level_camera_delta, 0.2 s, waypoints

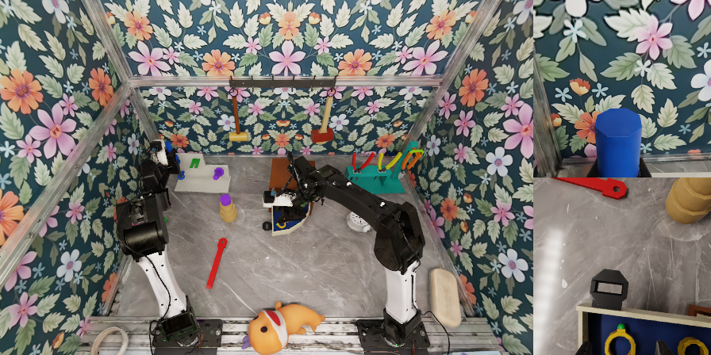R 41 751 451, -57 82 -8, -14 0 99, 40. L -379 685 701, 5 -1 100, 100 2 -5, 20. Camera 889, 0 77 64, 100 1 0

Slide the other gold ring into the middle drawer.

R500499500500500499500 L500516500497500498480
